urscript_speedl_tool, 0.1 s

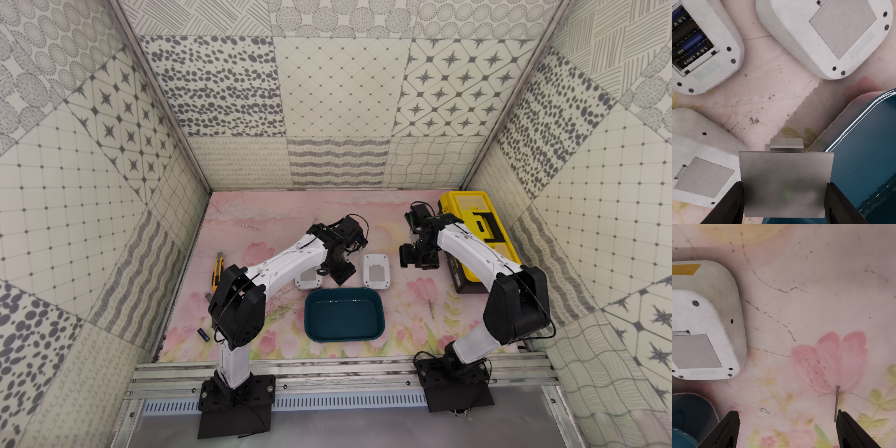R 268 779 426, 0 100 9, 100 0 -5, 65. L 27 774 398, 15 97 17, 65 3 -76, 53. Camera 902, 2 80 61, 100 -2 0

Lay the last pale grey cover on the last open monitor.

speedl(in_tool([0.001, -0.004, 0.000, 0.00, 0.00, 0.00]), a=5) # right
rq_move(73) # right
speedl(in_tool([0.132, -0.101, 0.184, 0.37, 0.41, -1.23]), a=5) # left
rq_move(138) # left
